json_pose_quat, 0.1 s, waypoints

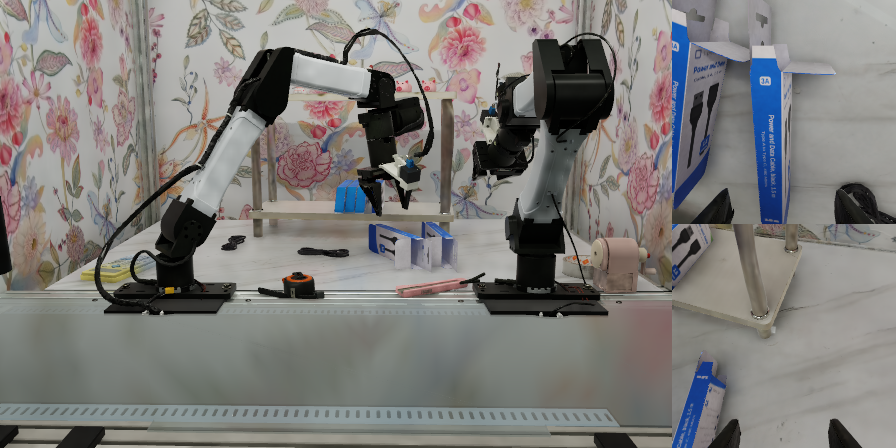R 312 -280 174, 80 16 -58, 20 -98 0, 49. L 254 -76 117, 2 -16 -99, -45 88 -15, 59. Camera -1071 -17 333, 98 4 -19, 4 -100 -1
{"right": {"position": [0.312, -0.280, 0.174], "rotation": [0.047, -0.886, -0.087, -0.454], "gripper": 0.049}, "left": {"position": [0.254, -0.076, 0.117], "rotation": [0.011, 0.231, -0.970, 0.078], "gripper": 0.059}}

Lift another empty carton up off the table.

{"right": {"position": [0.312, -0.281, 0.174], "rotation": [0.044, -0.885, -0.084, -0.455], "gripper": 0.050}, "left": {"position": [0.254, -0.075, 0.116], "rotation": [0.009, 0.232, -0.969, 0.079], "gripper": 0.060}}
